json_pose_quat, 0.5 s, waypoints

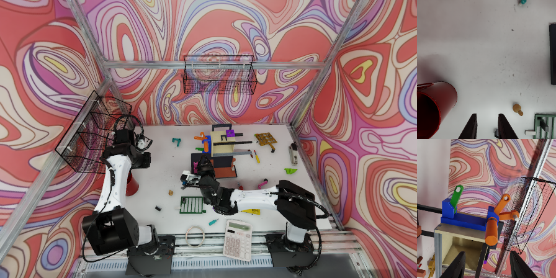R 301 68 229, 99 11 -6, 4 20 98, 45. L 309 349 201, 40 -4 -91, 0 -100 4, 21. Camera -123 65 890, 64 -2 -77, -2 -100 1
{"right": {"position": [0.301, 0.068, 0.229], "rotation": [0.504, 0.432, 0.587, 0.464], "gripper": 0.045}, "left": {"position": [0.309, 0.349, 0.201], "rotation": [0.020, 0.978, 0.006, 0.206], "gripper": 0.021}}

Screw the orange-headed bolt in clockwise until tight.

{"right": {"position": [0.322, 0.057, 0.234], "rotation": [0.544, 0.417, 0.572, 0.451], "gripper": 0.046}, "left": {"gripper": 0.022}}
